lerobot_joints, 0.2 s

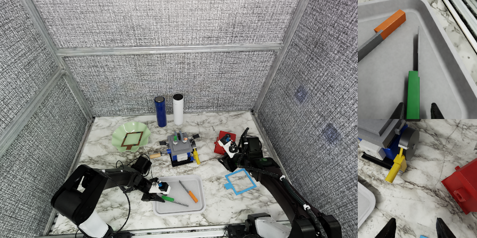R joints 4 64 41 -28 -22 -24, 295 -224 154, 57 41 -71, 58 -81 0, 44. L joints -29 96 38 -22 48 73, 168 70 31, -26 -70 -66, -95 31 4, 29. Camera -124 6 885, 68 -3 -73, -5 -100 -1
{"right_j1.pos": 3.7, "right_j2.pos": 63.6, "right_j3.pos": 41.2, "right_j4.pos": -28.0, "right_j5.pos": -22.5, "right_j6.pos": -24.0, "right_grip.pos": 47, "left_j1.pos": -28.8, "left_j2.pos": 95.9, "left_j3.pos": 37.7, "left_j4.pos": -21.5, "left_j5.pos": 47.9, "left_j6.pos": 73.3, "left_grip.pos": 31}

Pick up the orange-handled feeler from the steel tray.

{"right_j1.pos": 13.8, "right_j2.pos": 57.4, "right_j3.pos": 35.0, "right_j4.pos": -24.0, "right_j5.pos": -10.5, "right_j6.pos": -12.5, "right_grip.pos": 41, "left_j1.pos": -27.6, "left_j2.pos": 92.6, "left_j3.pos": 41.0, "left_j4.pos": -31.7, "left_j5.pos": 50.0, "left_j6.pos": 76.2, "left_grip.pos": 32}
